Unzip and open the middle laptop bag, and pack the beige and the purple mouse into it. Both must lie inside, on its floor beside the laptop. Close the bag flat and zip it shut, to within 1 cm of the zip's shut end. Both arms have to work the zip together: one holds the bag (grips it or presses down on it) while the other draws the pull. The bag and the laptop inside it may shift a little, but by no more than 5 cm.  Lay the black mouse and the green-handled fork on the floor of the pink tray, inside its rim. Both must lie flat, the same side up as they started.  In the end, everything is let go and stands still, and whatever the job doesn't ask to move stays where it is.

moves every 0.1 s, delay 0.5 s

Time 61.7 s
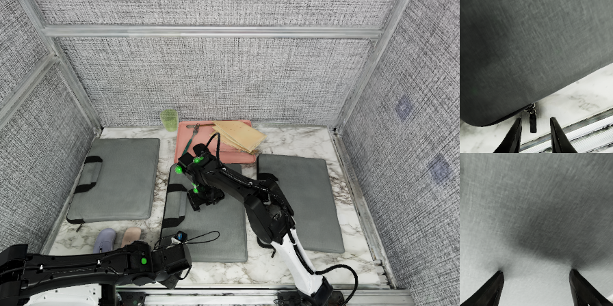C551 R476709355496600503591503542067 L460715303510597520589500455028

R503512496497500498500 L498502498499501500472
R503512497498500498500 L498502498499501500489
R503512497498500498500 L499502498499501500493
R504512497498500497500 L499502498499501500493
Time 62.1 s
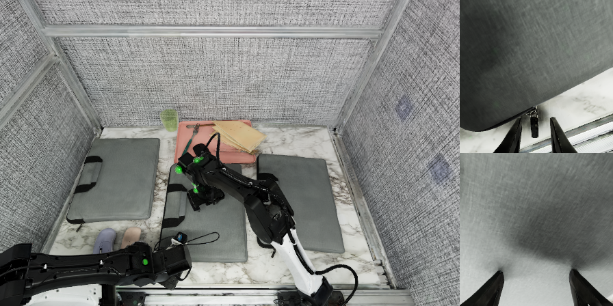C551 R476709355496600503591503542067 L460716303510597520589500455028

R504512497498500497500 L499502498499501500493
R504512497498500497500 L499502498
R503512496497500498500 L499501499
R503512496497500498500 L491504497499501502493
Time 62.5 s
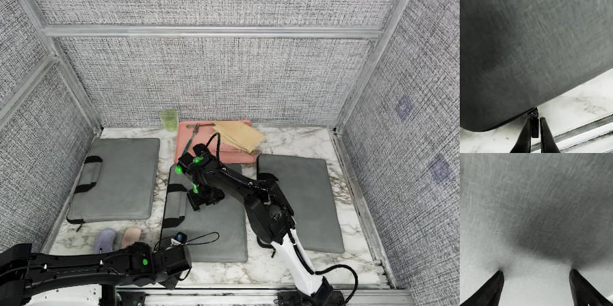C551 R477709355496600503591503542067 L460716303510597520590500456007

R504512497498500498500 L484507496499502503493
R504512497498500497500 L474508494498502504493
R504512497498500497500 L466508493497503506493
R504511497498500497500 L466508492497509506493
R503511497498500498500 L468507491497516506493
R503511497498500498500 L470507494497521506493
